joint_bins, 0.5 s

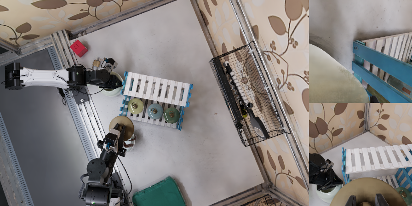R joints 65 71 91 -43 14 5, 193 4 421, 60 70 -38, 76 -65 1, 20. L joints -18 44 21 -26 6 -84, 220 214 87, 59 -30 -75, 67 -35 66, 13. Camera 326 3 1296, 2 5 -100, 93 -36 0

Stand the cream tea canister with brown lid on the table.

128 128 128 128 128 128 0 127 131 129 128 127 128 85
